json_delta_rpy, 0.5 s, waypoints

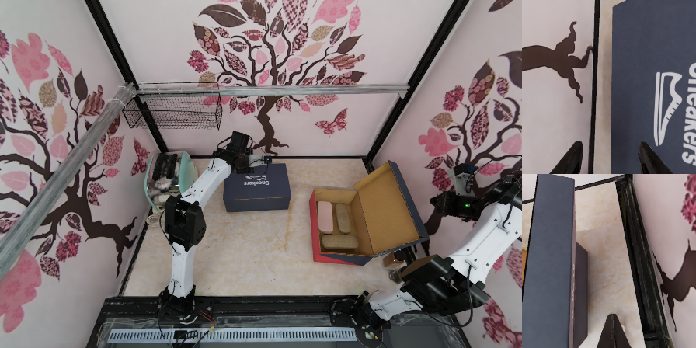R 279 -505 319, 64 8 -77, -8 -98 -16, 0. L 532 102 203, 62 -27 -73, -77 -7 -63, 46. Camera -102 31 887, 64 2 -77, 4 -100 0

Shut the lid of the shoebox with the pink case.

{"right": {"position": {"x": 20.0, "y": 4.0, "z": -25.9}, "rotation": {"roll": 1.4, "pitch": -2.0, "yaw": 2.5}}, "left": {"position": {"x": 0.1, "y": 0.0, "z": 0.0}, "grip": 0.50}}
